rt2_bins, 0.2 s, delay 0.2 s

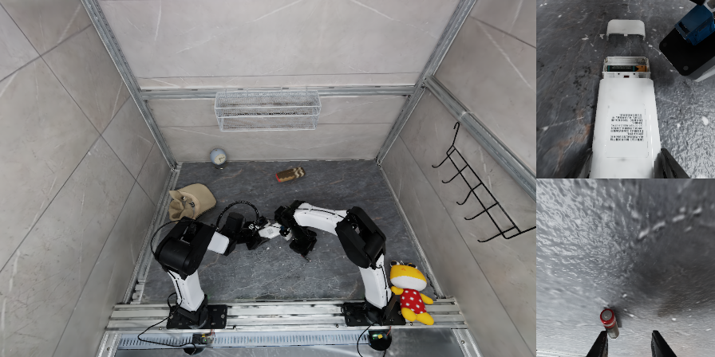R 218 -102 28, -22 -29 -93, 76 -64 2, 35. L 305 75 16, 33 -75 -58, -91 -40 0, 53. Camera -105 55 907, 63 0 -78, -1 -100 -1

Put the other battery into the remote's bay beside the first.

0 129 128 128 128 128 129 159 128 128 128 128 128 128 150
